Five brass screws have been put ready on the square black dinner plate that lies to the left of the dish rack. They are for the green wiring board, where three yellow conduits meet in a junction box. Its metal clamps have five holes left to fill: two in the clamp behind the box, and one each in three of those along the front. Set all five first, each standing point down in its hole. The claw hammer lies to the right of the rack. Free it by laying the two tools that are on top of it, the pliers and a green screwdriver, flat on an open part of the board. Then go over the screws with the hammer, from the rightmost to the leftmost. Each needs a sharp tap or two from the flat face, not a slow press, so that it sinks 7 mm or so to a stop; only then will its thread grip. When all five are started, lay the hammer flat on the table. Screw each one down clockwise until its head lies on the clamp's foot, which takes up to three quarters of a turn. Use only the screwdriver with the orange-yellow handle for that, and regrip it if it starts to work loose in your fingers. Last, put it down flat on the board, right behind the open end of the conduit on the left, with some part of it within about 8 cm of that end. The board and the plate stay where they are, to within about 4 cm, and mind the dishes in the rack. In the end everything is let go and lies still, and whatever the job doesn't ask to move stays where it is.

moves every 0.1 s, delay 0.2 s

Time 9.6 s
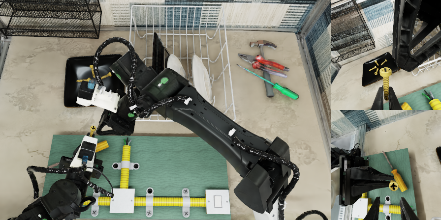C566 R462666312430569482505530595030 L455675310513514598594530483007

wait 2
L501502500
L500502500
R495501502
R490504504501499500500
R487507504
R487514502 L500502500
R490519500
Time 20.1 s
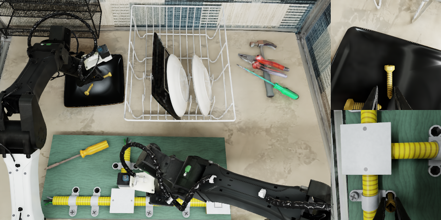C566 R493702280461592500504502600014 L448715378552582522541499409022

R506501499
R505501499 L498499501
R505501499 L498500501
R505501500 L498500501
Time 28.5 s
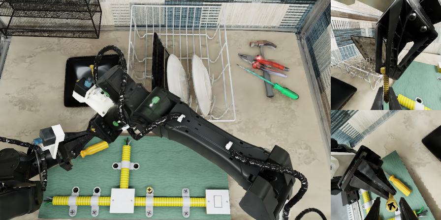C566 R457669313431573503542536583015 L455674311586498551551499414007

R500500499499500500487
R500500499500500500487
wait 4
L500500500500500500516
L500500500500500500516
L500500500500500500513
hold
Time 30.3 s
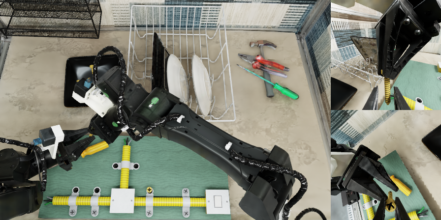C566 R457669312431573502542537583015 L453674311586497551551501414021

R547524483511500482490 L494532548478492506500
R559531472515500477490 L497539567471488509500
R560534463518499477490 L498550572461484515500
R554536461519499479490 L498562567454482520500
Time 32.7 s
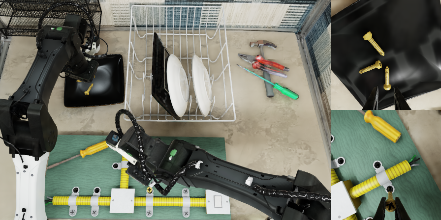C566 R483693298460589522548500587015 L439704368503600509594500467021

L501503499
L502499501
L501496503
L500496503
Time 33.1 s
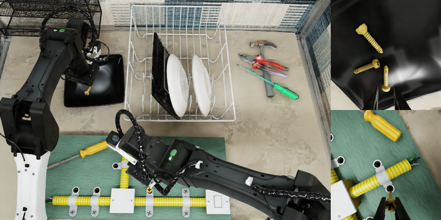C566 R483694297460589522548500587015 L439707367502600505594500467021

L500496503
L500497502
L500498502
L500498502
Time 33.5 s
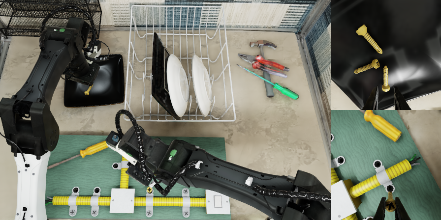C566 R483694297460589522548500588015 L439707367502600506594500467021

L500498501
hold
hold
hold
R500498501500500504490
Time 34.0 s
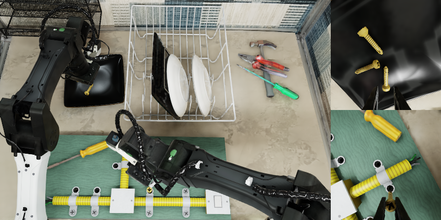C566 R483693297460589522548500588015 L439706367502600507594500467021

R500495502501500508490
R500498502501500507490
R498501503500500505490
R495502504500500504490
R496504504
R498505503
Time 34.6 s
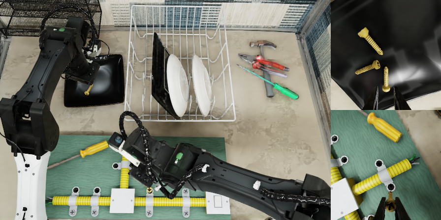C566 R483692297456587523548501588015 L439706367502600507594500467021

R499505503
R499505503
R499504503 L500498500
R499503503 L500498501
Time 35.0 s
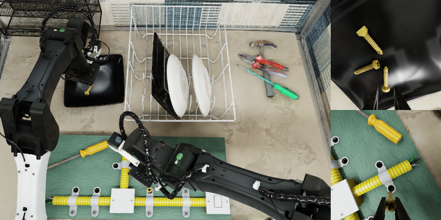C566 R483693297455586523548501588015 L439707367502600506594500467021

R499502503 L500498501
R500503501 L500498500
R500503500 L500498500
R500503500 L500498500
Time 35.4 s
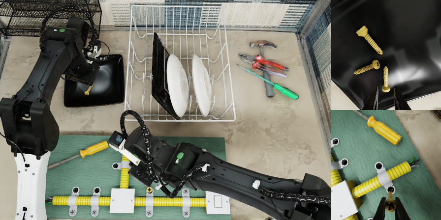C566 R483692297454586523548502588015 L439707367502600506594500467021

R500503500 L500498500
R500503500 L500498501
R500502500
R500502500 L500498500
R500502500
R500502500
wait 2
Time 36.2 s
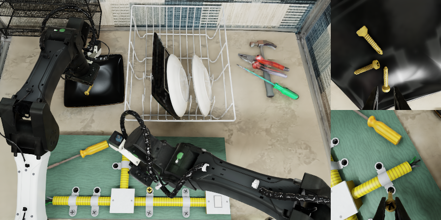C566 R483693297454586523548502588015 L439707367502600506594500467021

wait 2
R500503500499500499490 L499507499
R500506500499500498490 L499517498
R501509500498500497490 L499521499
R501510500498500497490 L499519502
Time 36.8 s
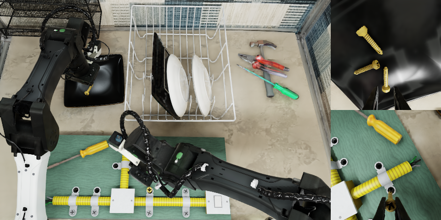C566 R483694297455587522548502588015 L439708366502600505594500467021

R501509500498500497490 L500514506503499499500
R501509500498500497490 L500514506503499499500
R501509500498500497490 L501510504
R502511499498500496490 L500506504
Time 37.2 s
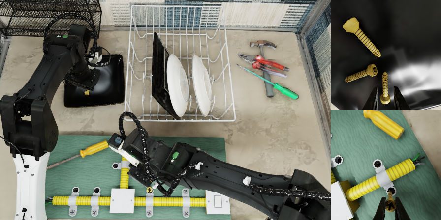C566 R483698297457588521548502588015 L439714366502600505594500467021

R503513498497499495490 L500502503
R503514496497499495490 L500502502
R504510496497499496490 L500502501
R504506496498499497490 L500502500
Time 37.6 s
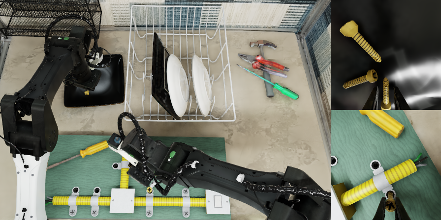C566 R483701298459589520549502587015 L439715367502600506594500467021

R504503496498499497490 L500502500
R504503496498499497490
R504503496498499497490
R504503496498499497490
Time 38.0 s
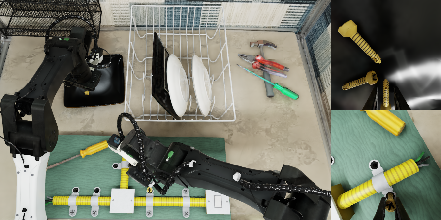C566 R482702298460589520549502587015 L439716367502600506594500467021

R504503496498499497490
R504503496498499497490
R504502496
R504502496
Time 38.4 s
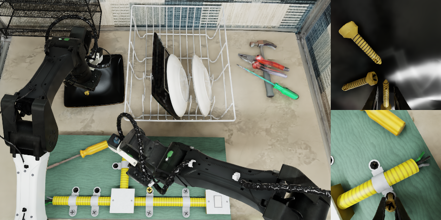C566 R482702298460590520549502587015 L439716367502600507595500467021

R504502496
R504502496
R503502497
R503501497
R503501497
R503501497
R503501498
R503501498
R503501498
R502501498
R502502498
R502502498
R502501498
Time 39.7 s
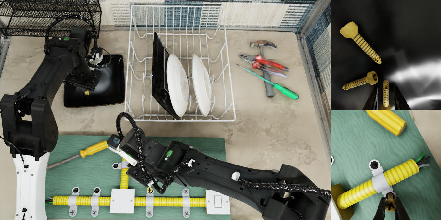C566 R483702298461590519548502588015 L439715367502600507595500467021

R502501498
R502501498499500500514 L500500500500500500478
R502502498499500500507 L500500500500500500478
R501501498500500500505 L500500500500500500492
R490493508505501505500 L500501500500500500494
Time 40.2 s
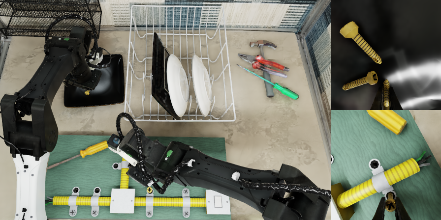C566 R486704295466593514547504588024 L439715367502600507595500467007

R484489513507501508500 L500500500500500500494
R484489514507502508500 L500500500500500500494
R485489514507502508500
R487491512506501507500
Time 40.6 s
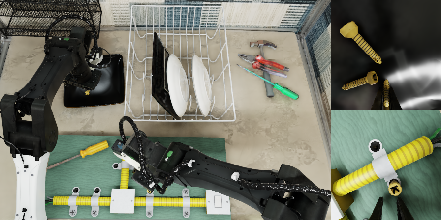C566 R487705294467594513547504588021 L439715367502600507595500467007

R489492510505501506500
R492494506503501504500
R496496503
R498497501
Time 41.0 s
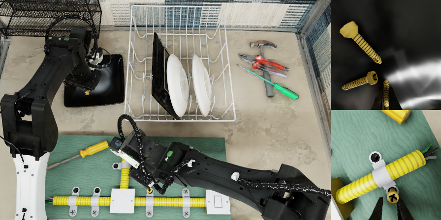C566 R484703296463591517548503588021 L439715367502600507595500467007

hold
hold
hold
R501486500 L500496500
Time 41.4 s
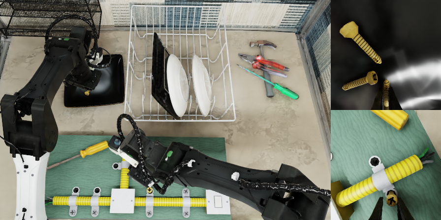C566 R484703297462591518548503588021 L439715367502600507595500467007

R500473499 L500491501
R498459499509498503500 L500486500
R494450499519495507500 L500480500
R494448497529492509505 L501467491
R492450496535490509505 L501456481501499499494
R489457501539490509506 L502454467494489492494
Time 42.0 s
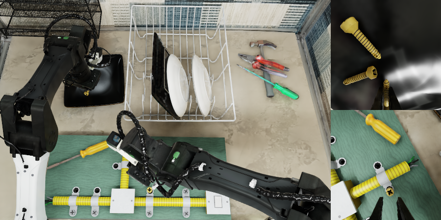C566 R482688296454584529546494589023 L439713365502600505595500467007

R485458506542491510500 L504461458486479486494
R471460513540493511500 L507474449478471481494
R457459517538494511500 L506484441472467478494
R449468520530495510500 L508485437470465476494
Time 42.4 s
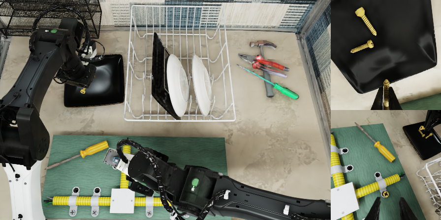C566 R478675295441562552537464585028 L441696354514599499598486485007

R448482520524497508500 L512479438471464475494
R461489515516498505500 L521472436473464475494
R474485509511499505500 L528468434474464475494
R484482505507499506500 L536465430474465474494
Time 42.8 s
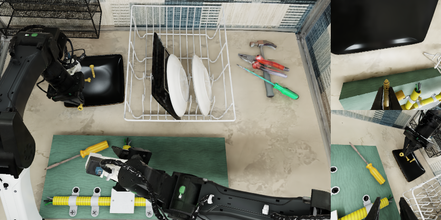C566 R467674300437549560535450579028 L441692338535593485593469521007

R487483503505499505500 L541464431474464474494
R489488502504499504500 L539468443477468476494
R490491501503500503500 L536473455479471479494
R492493501502500502500 L526483478485480484494
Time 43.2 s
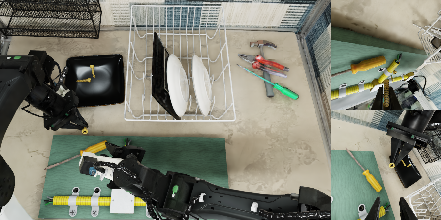C566 R465671301435545561536448577028 L450681313559579481572460557007

R494498500 L517492493489488489494
R498502500 L511498502493494493494
R500504500 L508501503494497495494
R500503500 L507502501495499495494
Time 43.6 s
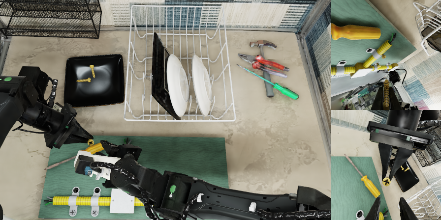C566 R463669301434542562538447576028 L455676308569571486557458571007

L507502500495500496494
L505503500495500497494
L504504500496500498494
L502503500497500499494
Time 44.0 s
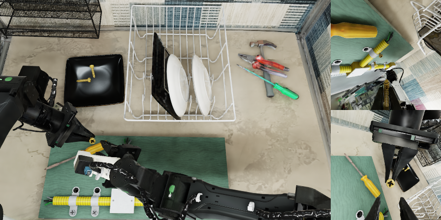C566 R463669301434542562537447576028 L456676308571569485555458572007

hold
hold
hold
hold
